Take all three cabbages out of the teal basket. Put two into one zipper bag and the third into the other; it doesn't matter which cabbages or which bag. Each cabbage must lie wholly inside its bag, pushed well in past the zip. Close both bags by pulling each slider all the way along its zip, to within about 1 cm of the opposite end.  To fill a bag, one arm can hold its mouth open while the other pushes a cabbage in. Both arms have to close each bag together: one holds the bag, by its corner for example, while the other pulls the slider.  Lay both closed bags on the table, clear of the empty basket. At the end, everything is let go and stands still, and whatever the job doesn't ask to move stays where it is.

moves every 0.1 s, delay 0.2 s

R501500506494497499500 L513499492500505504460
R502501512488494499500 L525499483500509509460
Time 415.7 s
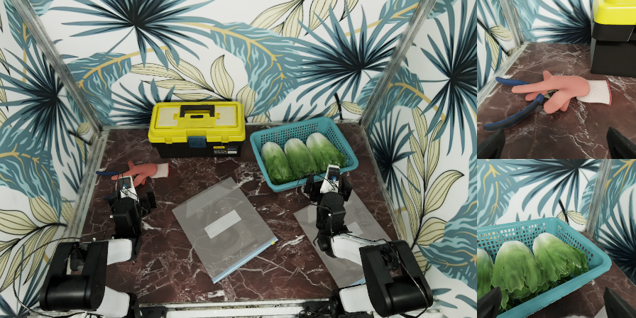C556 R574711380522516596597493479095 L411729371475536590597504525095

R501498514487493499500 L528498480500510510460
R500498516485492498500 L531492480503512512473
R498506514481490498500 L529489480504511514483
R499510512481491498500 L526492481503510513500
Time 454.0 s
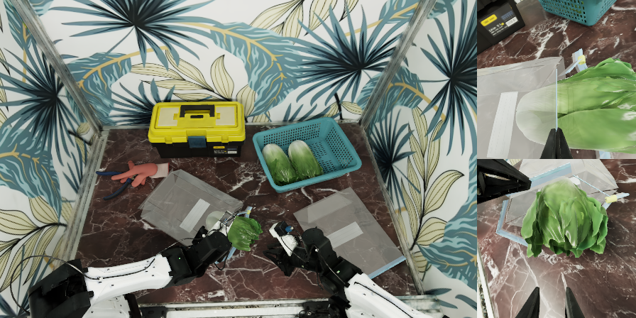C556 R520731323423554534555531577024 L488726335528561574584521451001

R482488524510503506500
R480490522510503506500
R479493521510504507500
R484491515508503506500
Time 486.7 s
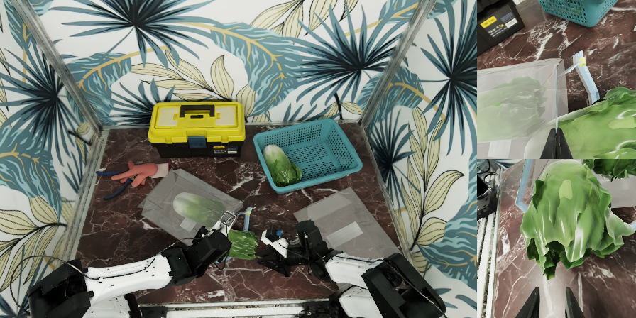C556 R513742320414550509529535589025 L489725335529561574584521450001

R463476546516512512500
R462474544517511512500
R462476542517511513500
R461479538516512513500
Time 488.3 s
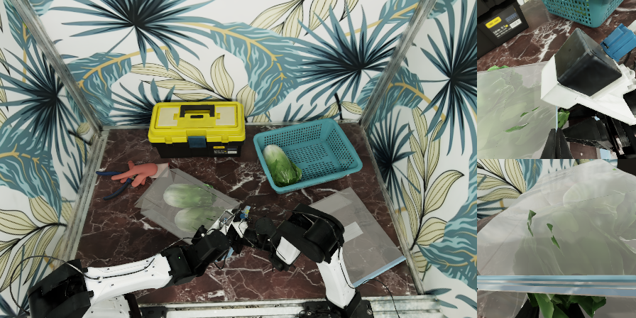C556 R481741342408525531537524590025 L487725336526560575585523452001

R485483519508505508500 L504499497
R486483520508506508500 L506498497499502498499
R487483519508506508500 L508498497499503497499
R490482518508506508500 L509498496499503497499
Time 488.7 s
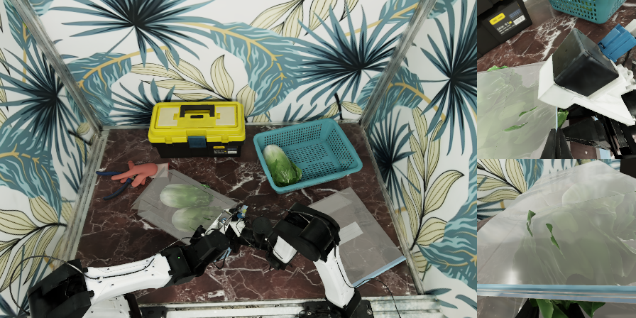C556 R478742343408524530536524590024 L486726336523561576585525454001

R492482517507506507500 L511498495498504496499
R492482516507506507500 L511498495498504496499
R492483516507506507500 L511498495498504496499
R492483516507506507500 L511498495498504496499
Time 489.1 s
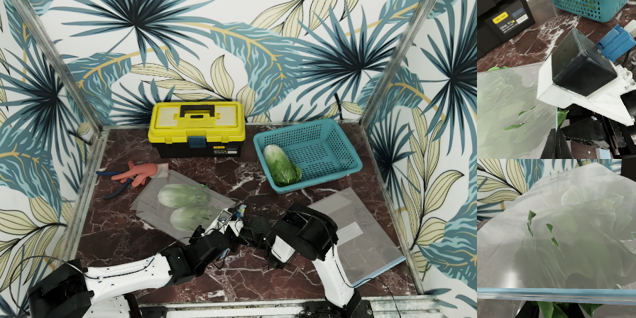C556 R478742343407523530535524590025 L485726337522561576586525455001

R492482516507506507500 L511498495498504496499
R493483516507506507500 L511498495498504496499
R493483516507506507500 L511498495498504496499
R493482516507506507500 L511498495498504496499
R493482516507506507500 L511498495498504496499
R499480512507506507500 L511499495498504496499
R506478509507506507500 L511501495498504496499
R512476505507506507500 L510503494498504496499
R516474501507505507500 L509505494499504497499
R506476508507506507500 L506507496500503498499
R496478516507506507500 L502508499
R489481521508506507500 L499507501
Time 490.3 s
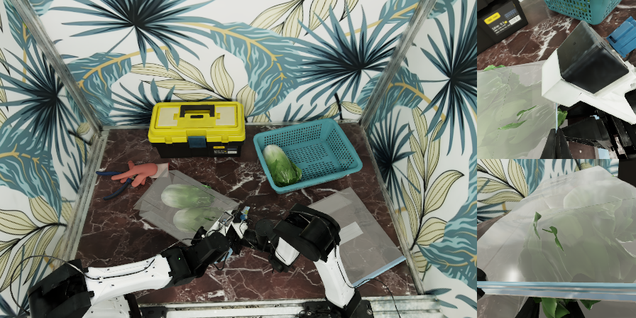C556 R482740341408522531536524590025 L488726335528561574585521451001

R487482523508506507500 L499506501
R486483523508506507500 L500505501
R488484521508507506500 L501505500
R489484521508507506500 L504504499
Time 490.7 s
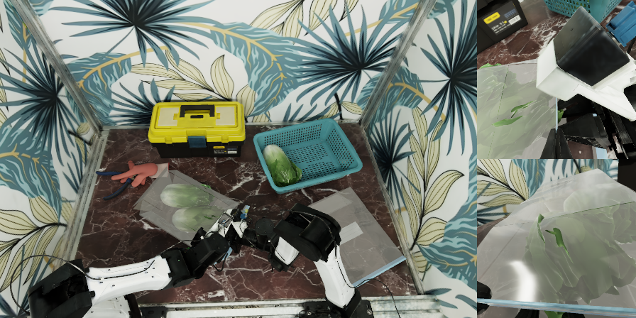C556 R480740342407520531535524590024 L487727335526560575586521453001

R489483523508508506500 L505503498
R488483525508508507500 L506503497499503500499
R487484525508508507500 L507503497499503500499
R489484524508508506500 L508502496499504500499
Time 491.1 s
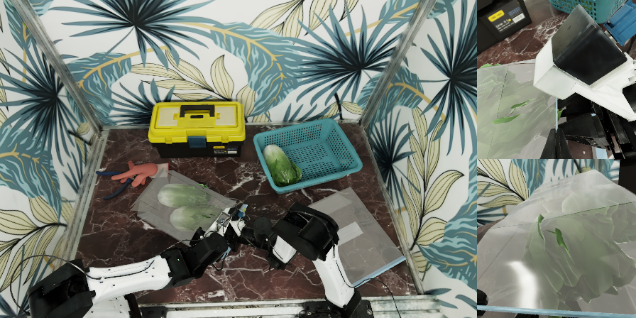C556 R478740343407520531535524591025 L485727336524560576586522455001

R492483522508508506500 L510502496498505499499
R494483521508509506500 L512501495498505498499
R494483521508509506500 L512501495498505498499
R494483521508509506500 L512501495498505498499
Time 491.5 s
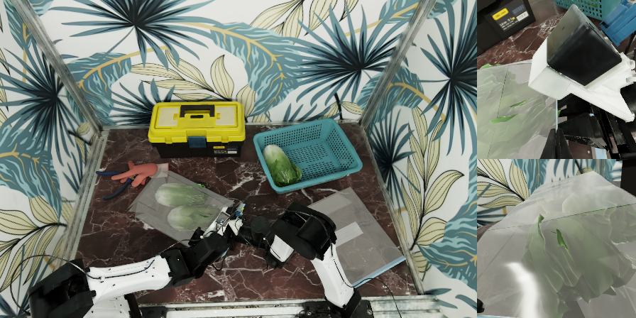C556 R476740344407519530534524591025 L484728336522560577587524456001

R494483522508509506500 L512501495498505498499
R495483522508509506500 L512501495498505498499
R495483522508509506500 L512501495498505498499
R494483521508509506500 L512501495498505498499
R494483521508509506500 L512501495498505498499
R494483521508509506500 L512501495498505498499
R508484514506510504500 L512501495498505498499
R520484506505512502500 L512501495498505498499
R523484503504512501500 L512501495498505498499
R529483499504512500500 L508501497499504500499
R532484496503512499500 L501501503
R529487497503510499500 L497501505
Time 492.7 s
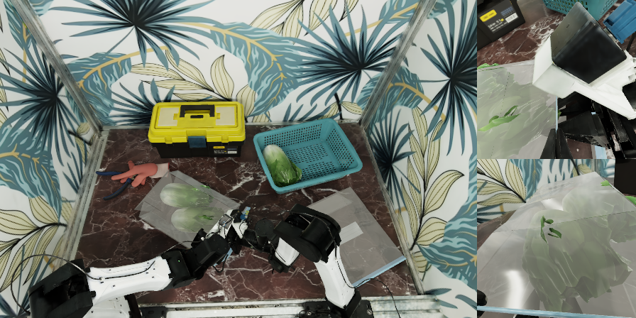C556 R482740341408522534539524589025 L488728334529561574585520450002

R527488500502510498510 L495501506501497502499
R525490504501510497510 L493500505502497503499
R520491506493509497506 L484501504505495508499
R513493509486508498500 L475502504508493513499
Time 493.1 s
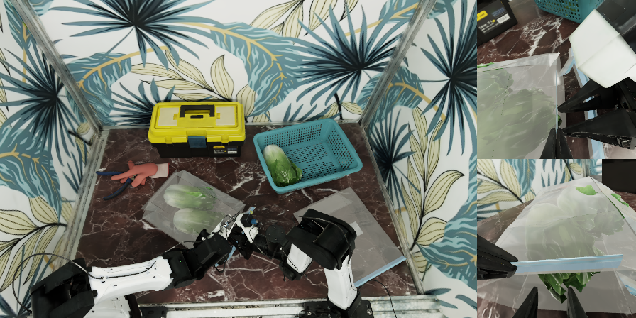C556 R491738338411526539545524586030 L490728333532562572584518448002

R507497511480507499500 L467504503510492518499
R504503509476505498500 L459505503511490522499
R502505508474504498500 L454506502512490524499
R501504506473503498500 L450507501513490526499
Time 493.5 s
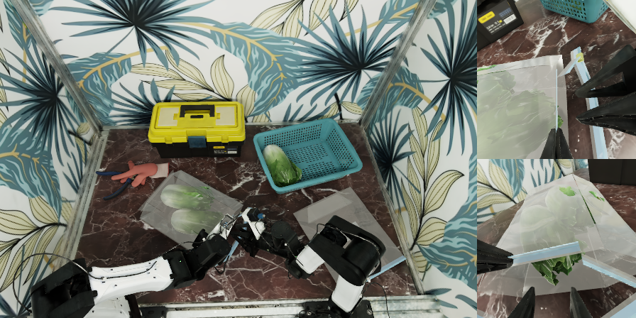C556 R496735339414533540550533580033 L488728334527561575584523451001

R500502506472503499500 L447508501513490528500
R500502506472503499500 L447506501514489529499
R499501507472503499500 L447505501514489529499
R498500507473503499500 L446505500514490530499
